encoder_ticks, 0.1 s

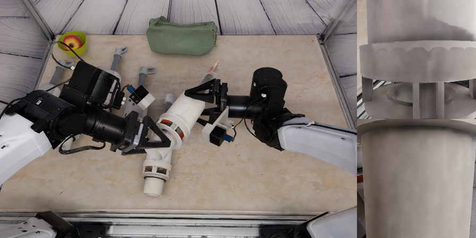R joints 23 94 43 35 -60 -89, 311 -21 193, 13 98 -13, 27 9 96, 70. L joints -27 75 60 -48 54 -32, 188 55 223, -13 -84 -53, -11 -52 85, 51. Camera 5 1 695, 47 2 -88, 1 -100 -1
2305,3120,2539,2444,1369,1033,70,1736,2896,2734,1496,2658,1689,51

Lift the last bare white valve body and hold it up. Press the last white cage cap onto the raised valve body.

2308,3120,2540,2440,1363,1034,54,1734,2894,2737,1501,2648,1689,34
